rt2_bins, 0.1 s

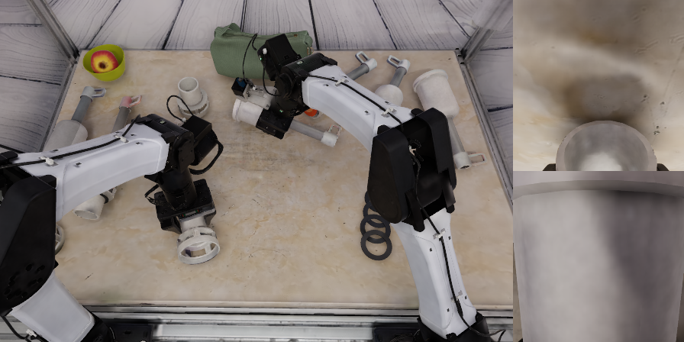R 492 -26 52, 34 18 -92, 89 -39 25, 71. L 225 146 42, -24 -6 -97, 34 -94 -2, 51. Camera 5 1 695, 47 2 -88, 1 -100 -1

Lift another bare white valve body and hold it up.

0 127 127 138 128 129 128 94 132 126 128 128 127 152 153
